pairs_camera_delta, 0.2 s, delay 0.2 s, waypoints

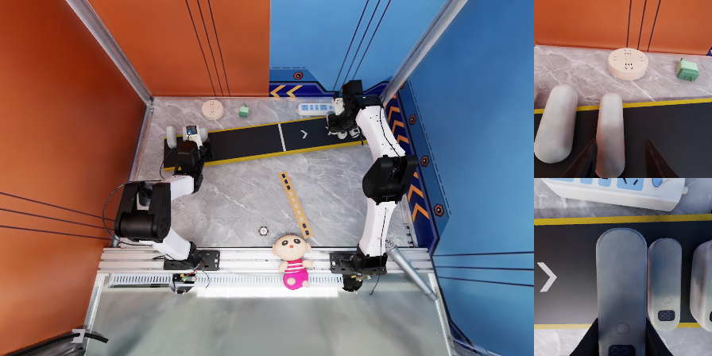R 283 -211 888, -6 4 100, 99 -13 6, 34. L -266 -152 881, -4 -69 72, 100 -6 -1, 44. Camera 853, 0 -36 -93

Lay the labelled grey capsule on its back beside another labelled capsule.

R: position x=+1 y=+2 z=+1 rotation rx=-0.8 ry=+0.5 rz=-0.2 grip=-19 | L: position x=-12 y=-6 z=-8 rotation rx=+3.1 ry=-3.1 rz=-1.4 grip=-1
